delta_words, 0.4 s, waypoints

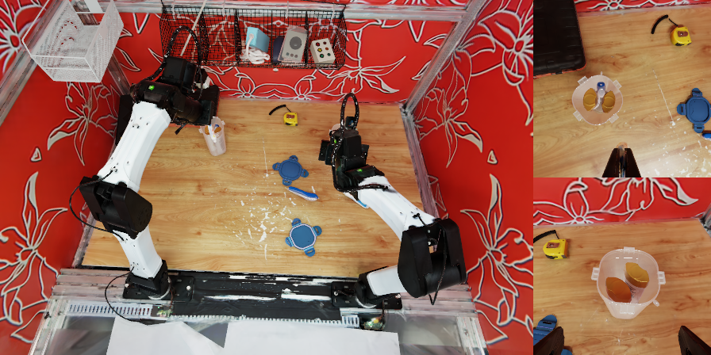R 242 744 522, 14 55 82, 99 -3 -15, 93. L -171 658 564, 25 84 48, 96 -14 -24, 4. Camera 908, 1 88 48, 100 -1 0

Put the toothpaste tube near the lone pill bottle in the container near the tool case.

R right 6 down 27 away 15 tipnear 4 cw 2 tipleft 3 open 1 L left 11 up 10 away 23 tipaway 9 cw 7 tipleft 3 close 4
